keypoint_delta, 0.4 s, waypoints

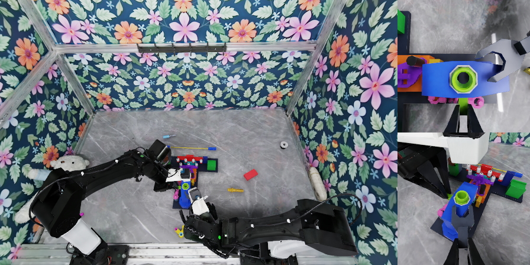R -28 777 277, -38 49 79, 90 1 43, 11. L -106 800 356, 50 86 -4, -7 -1 -100, 10. Camera 883, -1 78 62, 100 1 0

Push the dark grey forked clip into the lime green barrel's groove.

R497504504512500505492500495 L499500500502501509501500491
